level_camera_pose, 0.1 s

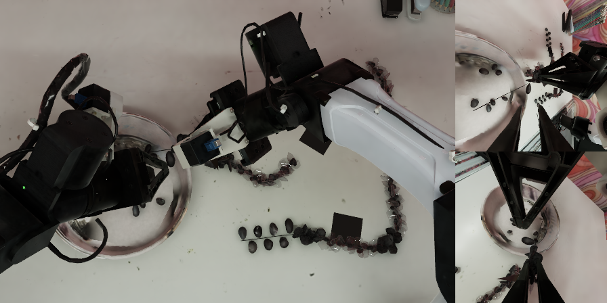R 9 755 294, -73 68 -9, -45 -39 80, 10. L -43 736 245, 59 68 42, 76 -65 -1, 22. Camera 853, 7 94 35, 100 -7 0
R502689324427568491455461580010 L489684311559568542576435499022

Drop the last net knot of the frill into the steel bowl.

R502689324427568491454461580000 L491686315557563552571430508023
